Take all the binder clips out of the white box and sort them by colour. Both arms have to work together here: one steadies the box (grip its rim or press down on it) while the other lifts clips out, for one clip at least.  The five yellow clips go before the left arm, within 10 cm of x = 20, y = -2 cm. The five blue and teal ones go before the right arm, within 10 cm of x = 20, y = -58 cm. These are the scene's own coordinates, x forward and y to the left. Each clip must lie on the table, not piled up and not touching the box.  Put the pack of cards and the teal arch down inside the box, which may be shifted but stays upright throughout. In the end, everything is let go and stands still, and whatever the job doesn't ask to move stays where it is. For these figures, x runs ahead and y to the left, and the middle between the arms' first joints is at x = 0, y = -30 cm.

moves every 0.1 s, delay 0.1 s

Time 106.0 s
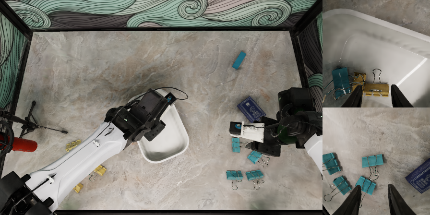C573 R563668271478597503525503597037 L489676289521594527568506427044

R490485504502509499500 L494512495497499500500
R491485505503509499500 L493513495496499501500
R492486505503509499500 L494512495496499501500
R492486506504508498500 L494512496496499500500
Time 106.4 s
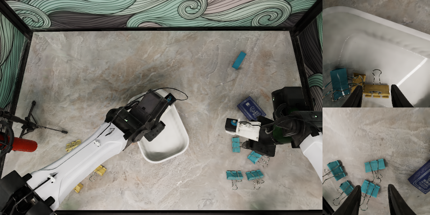C573 R560667271477597503533505594037 L489678289520594527568506427044

R495486506504505498500 L494510496497499500500
R498487506505503498500 L494509496497499500500
R501488506505502498500 L494509495497499500500
R501489505505501498500 L493509495496499500500
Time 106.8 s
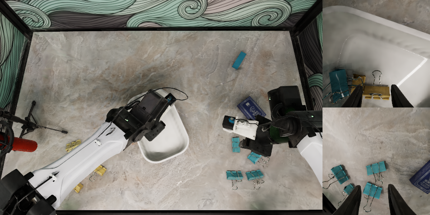C573 R559666271477597503537506593037 L489678289521594527568506427044

R501489505505500498500 L494508495497499500500
R501489505505500498500 L497504497
R501490505505500498500 L500502497
R501493503503500498500
